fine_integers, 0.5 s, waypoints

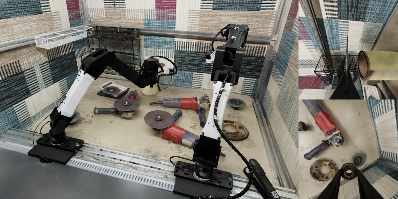R 478 -345 218, 31 15 -94, 89 -41 23, 38. L 546 35 194, 97 22 -5, -4 -7 -100, 2. Camera -531 -268 600, 84 26 -48, 29 -96 -1
47823,-34527,21812,25404,16867,5362,3755,54608,3450,19354,-13897,10437,-10685,192

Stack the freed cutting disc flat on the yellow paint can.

47830,-34530,21831,25389,16858,5381,0,54832,4772,19058,-13931,10124,-10483,0
